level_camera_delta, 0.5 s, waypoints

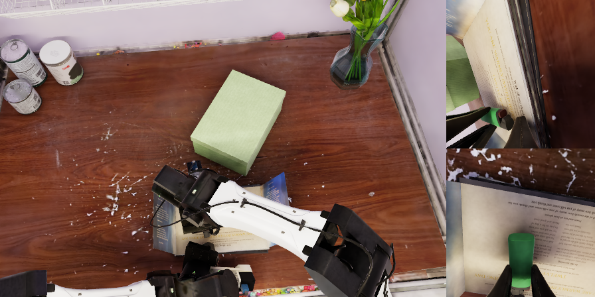R -56 826 220, -5 99 13, 97 2 23, 23. L -48 840 158, 21 70 68, -19 71 -68, 0. Camera 874, -2 90 43, 100 2 0

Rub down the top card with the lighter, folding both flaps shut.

R567498500498499482477 L476515491495501512500
